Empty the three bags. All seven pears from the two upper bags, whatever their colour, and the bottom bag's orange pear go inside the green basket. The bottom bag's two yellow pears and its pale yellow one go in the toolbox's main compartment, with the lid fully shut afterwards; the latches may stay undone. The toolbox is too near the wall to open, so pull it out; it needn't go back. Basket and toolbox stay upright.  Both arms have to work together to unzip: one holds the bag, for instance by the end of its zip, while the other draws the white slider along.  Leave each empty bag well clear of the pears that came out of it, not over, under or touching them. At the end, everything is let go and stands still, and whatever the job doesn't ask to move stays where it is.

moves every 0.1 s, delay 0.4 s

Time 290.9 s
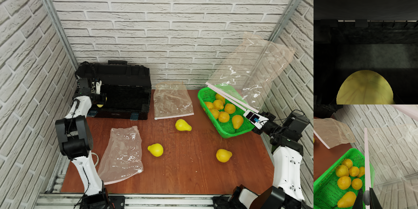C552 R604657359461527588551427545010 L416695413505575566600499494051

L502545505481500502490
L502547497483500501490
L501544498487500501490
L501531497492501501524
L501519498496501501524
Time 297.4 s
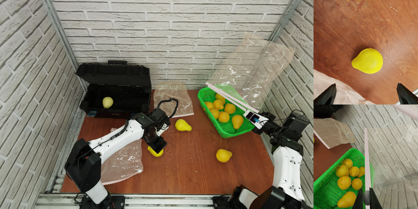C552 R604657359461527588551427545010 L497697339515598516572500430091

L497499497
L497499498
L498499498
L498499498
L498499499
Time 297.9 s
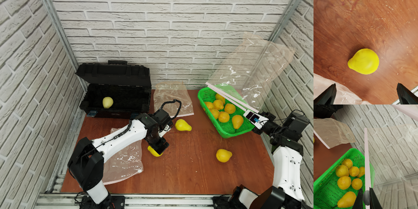C552 R604657359461527588551427545010 L499698337514598514570500429091

L499499499
hold
hold
L500503501500508501500
L500506501500515502500
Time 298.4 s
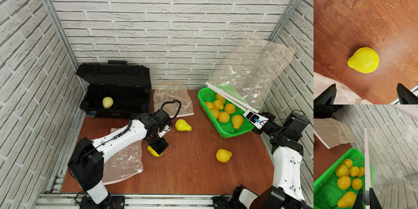C552 R604657359461527588551427545010 L499698337513598513571500430091

L501509501500522503500
L502512501500526504500
L503512501499529504500
L503512502499530504500
L503511502499530503500
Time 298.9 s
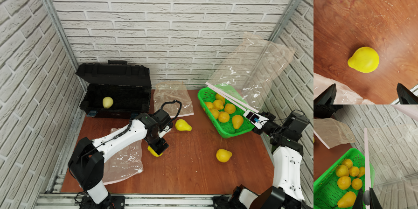C552 R604657359461527588551427545010 L498698337513598513567501426091

L502511501499530503500
L501512501499529503500
L501512501498529504500
L501512501498529504500
L501512501498530504500
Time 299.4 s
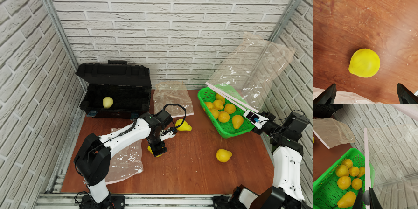C552 R604657359461527588551427545010 L499703337510599508540504408091

L500512500498530504500
L499512500498530504500
L499512500498530504500
L499512500498530504500
L500514500498528504500
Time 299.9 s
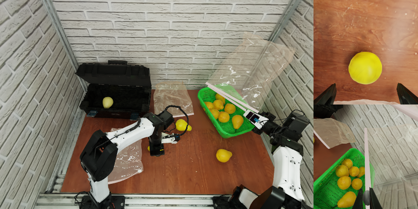C552 R604657359461527588551427545010 L500707338506600504508504400091

L499516500499527504500
L499521500499522504500
L499525500499517503500
L498532499499511502500
L497537498499507502500
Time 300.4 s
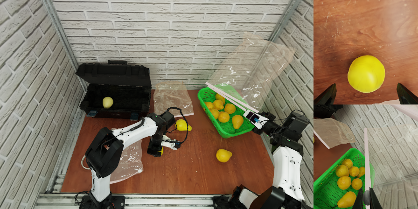C552 R604657359461527588551427545010 L501711339503600502476502403091

L496530497498505502460
L498519498499504501460
L499510498499503500464
L498508497499503500481
L497508496499503500482
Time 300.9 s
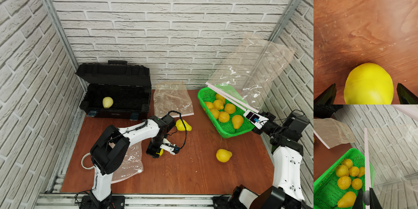C552 R604657359461527588551427545010 L500719339500600501462501408081

L496508495498503501482
L496488495
L497467495
L497449496499501500490
L499435497501500498490
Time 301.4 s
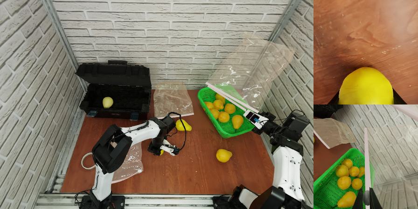C552 R604657359461527588551427545010 L501722340500600502460501408055

L498428497503500496490
L496427495504500496490
L494430493503500496490
L494432492503500497490
L493451492
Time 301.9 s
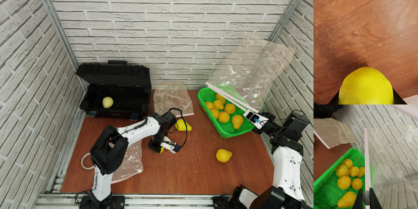C552 R604657359461527588551427545010 L501711340500600502459502409055

L493470492
L492485491
L495490493
L497489496
L498489497
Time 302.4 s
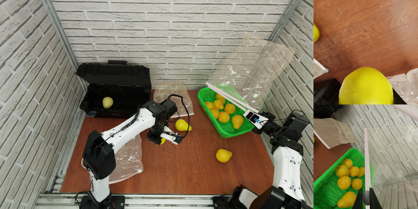C552 R604657359461527588551427545010 L502689341506600508459509409055

L499489498
L500490499
L501492500
L501497500
hold
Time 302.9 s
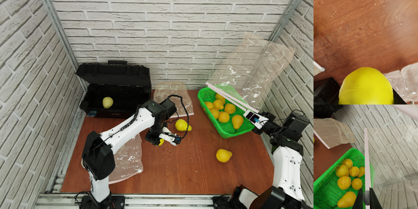C552 R604657359461527588551427545010 L500688339504600505459506409055

hold
hold
hold
hold
hold
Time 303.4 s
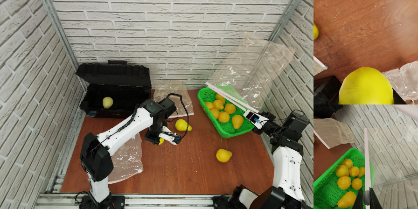C552 R604657359461527588551427545010 L500686339505600507459509409055

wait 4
L491500507500493497490
L482499513502486494490
L476498518503480491490
L473494523505477488490
L477492525506477487490
L479493524507477486490
L480495524506477486490
L480495525506477486490
L480494527507477486490
L480493527507477486490
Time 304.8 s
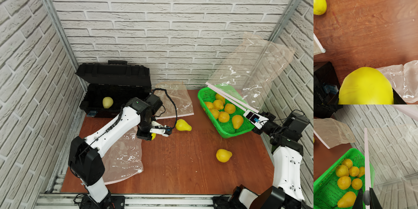C552 R604657359461527588551427545010 L489685345511599513483515403055

L480493526507477486490
L480492527508477486490
L479492528508477486490
L479492528508477486490
L478492529509477485490
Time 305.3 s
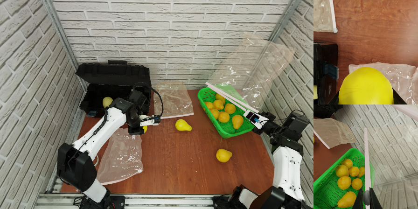C552 R604657359461527588551427545010 L478684353518596523515521403055

L478491529509478485490
L478491529509478486490
L478489530510478486490
L478489530510477486490
L476489529510477486490
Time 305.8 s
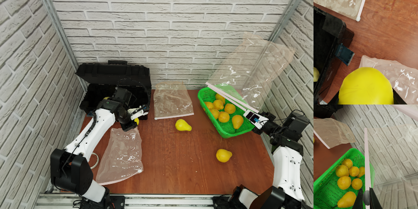C552 R604657359461527588551427545010 L467683361521591535545523414055

L476488530510477486490
L475488530510477486490
L475487531510477487490
L474488531510476487490
L474490531510476487490
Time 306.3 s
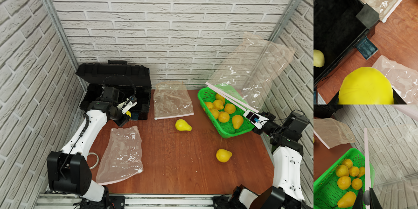C552 R604657359461527588551427545010 L457682370520586547571520433055

L472493532510476487490
L470495532509476488490
L469497533508476488490
L469498535508476489490
L469497537509476490490
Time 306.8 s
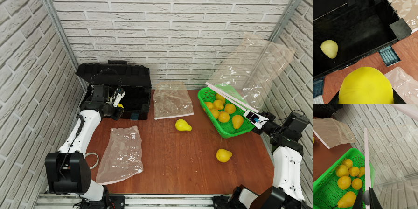C552 R604657359461527588551427545010 L447678378516579559590514458055

L477501544509482493490
L485504550510487495490
L490501545510492498490
L493504545509495499490
L495504546509497500490
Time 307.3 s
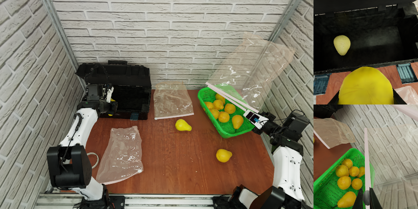C552 R604657359461527588551427545010 L437681386509575565599502484055

L496502545509497501490
L496510542506498501490
L496521541502498502490
L497522534
L498528529496498502490
